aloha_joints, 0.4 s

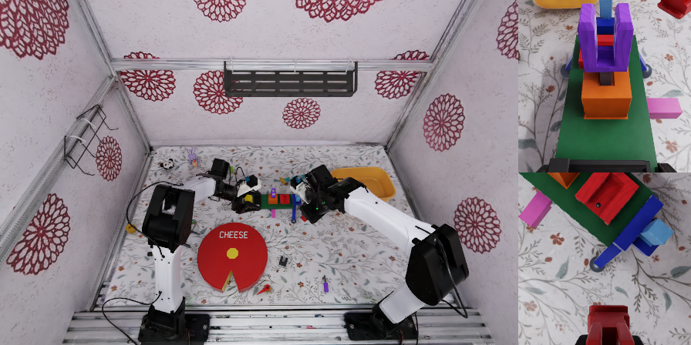R joints 30 93 73 -48 -2 -10, 322 -111 129, 31 20 -93, 64 -77 5, 22. L joints -14 122 80 -25 57 62, 402 62 75, 1 -87 -50, -100 -1 -1, 60. Camera -129 61 885, 64 -1 -77, -1 -100 0
[-0.239, 2.131, 1.405, -0.436, 0.994, 1.091, 0.69, 0.515, 1.631, 1.280, -0.846, -0.030, -0.170, 0.25]

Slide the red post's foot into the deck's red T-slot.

[-0.239, 2.146, 1.412, -0.437, 1.004, 1.101, 0.56, 0.439, 1.805, 1.503, -1.020, -0.393, -0.893, 0.11]
